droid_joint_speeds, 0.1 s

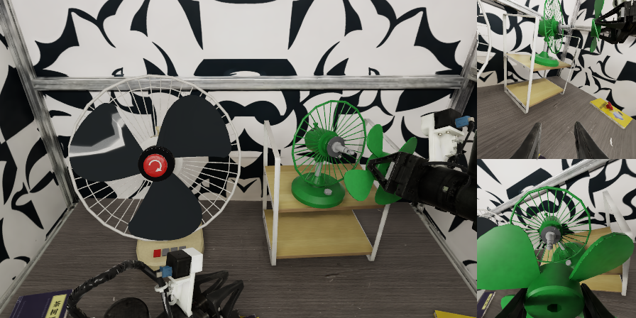R joints -3 73 70 -14 -24 18, 415 -259 366, 90 36 -27, 23 -88 -41, 54. L joints -39 90 24 71 5 -14, 301 20 206, 68 -73 5, -72 -66 23, 35. Camera -52 6 671, 85 0 -52, 0 -100 0

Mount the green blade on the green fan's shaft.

[0.01, 0.06, 0.02, 0.04, 0.01, 0.00, 0.53, 0.00, 0.00, 0.00, 0.00, 0.00, 0.00, 0.61]
